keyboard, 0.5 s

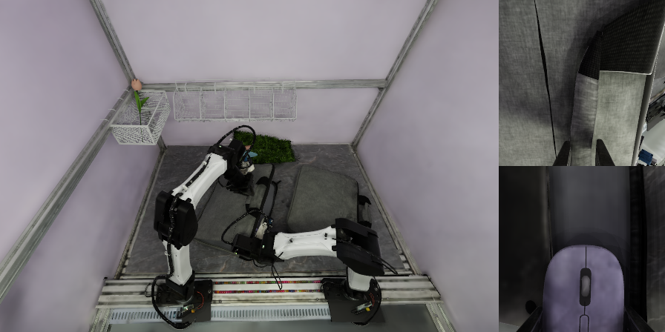R 12 837 296, -16 82 54, 85 39 -34, 57. L 0 699 434, 47 88 -9, 84 -47 -28, 17. Camera 875, 0 77 64, 100 0 0

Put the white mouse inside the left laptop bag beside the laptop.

R> a2 r1 z13 L> w1 i1 x17
